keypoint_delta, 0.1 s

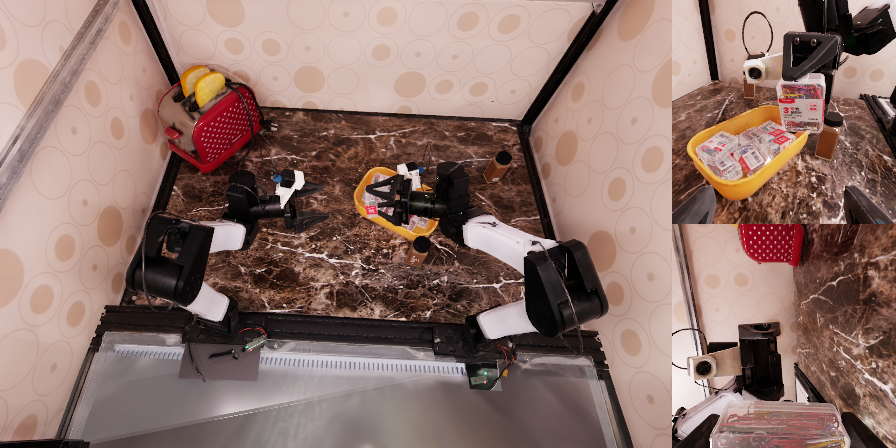R 106 731 467, -94 24 26, 22 97 -9, 68. L -21 738 461, 99 5 16, 16 -5 -99, 76. Camera 917, 2 88 48, 100 -2 0

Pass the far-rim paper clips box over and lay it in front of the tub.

R487512505503482481480458491 L513491504495497484511489477
